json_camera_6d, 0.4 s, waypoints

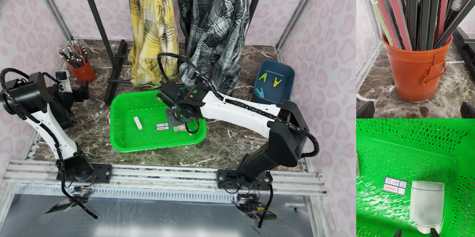R -2 -4 819, -17 14 98, 93 -32 20, 31. L -462 -162 966, 3 -75 66, 100 4 -1, 93. Camera 857, 2 -47 -88
{"right": {"position": [-0.002, -0.004, 0.819], "rotation": [-0.338, -0.937, 0.082, 0.926, -0.316, 0.205], "gripper": 0.031}, "left": {"position": [-0.462, -0.162, 0.966], "rotation": [0.020, -0.659, -0.752, 0.999, 0.038, -0.007], "gripper": 0.093}}

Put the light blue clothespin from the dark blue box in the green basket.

{"right": {"position": [0.171, 0.017, 0.807], "rotation": [-0.276, -0.953, 0.126, 0.939, -0.240, 0.248], "gripper": 0.032}, "left": {"position": [-0.462, -0.162, 0.966], "rotation": [0.021, -0.659, -0.751, 0.999, 0.039, -0.007], "gripper": 0.094}}
